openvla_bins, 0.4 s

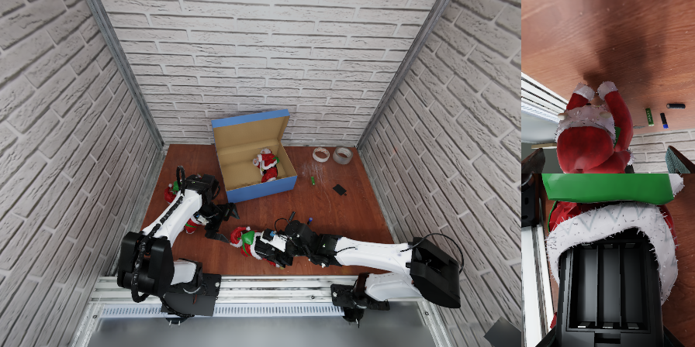R 36 286 791, -72 28 64, 26 -74 62, 67. L -111 208 790, 51 64 58, 32 -77 55, 93. Camera 886, 4 -61 -79

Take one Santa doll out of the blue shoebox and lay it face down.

128 132 134 127 128 128 73 128 128 128 128 128 129 254
